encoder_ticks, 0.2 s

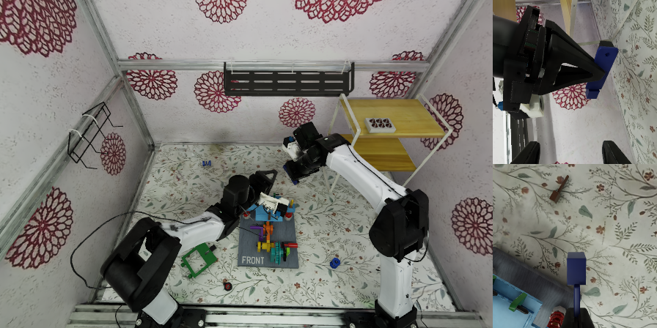R joints 25 120 113 -61 -7 1, 437 -76 171, 30 26 -92, 44 -89 -10, 4. L joints -36 94 48 36 6 96, 386 5 215, 73 -66 -18, -7 19 -98, 47. Camera -74 76 833, 65 2 -76, 2 -100 -1
2335,3408,3334,1349,1969,2064,4,1644,3122,2589,2453,2114,3142,47

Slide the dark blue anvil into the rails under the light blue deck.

2349,3368,3363,1285,1930,1940,0,1657,3162,2553,2649,2131,3208,47
